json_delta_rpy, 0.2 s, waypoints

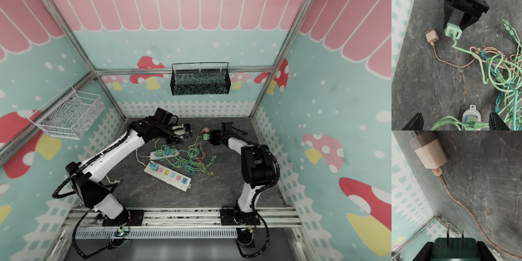R 465 -169 87, 54 57 -62, -73 -3 -68, 40. L 357 10 240, 40 -50 -77, -91 -20 -35, 61. Camera -58 -76 795, 63 0 -77, -1 -100 0

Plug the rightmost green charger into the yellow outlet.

{"right": {"position": {"x": -9.4, "y": 6.3, "z": 21.2}, "rotation": {"roll": 8.5, "pitch": 2.4, "yaw": -1.3}, "grip": 0.00}, "left": {"position": {"x": 60.0, "y": -46.4, "z": -42.5}, "rotation": {"roll": -8.3, "pitch": -13.2, "yaw": -18.1}, "grip": 0.69}}
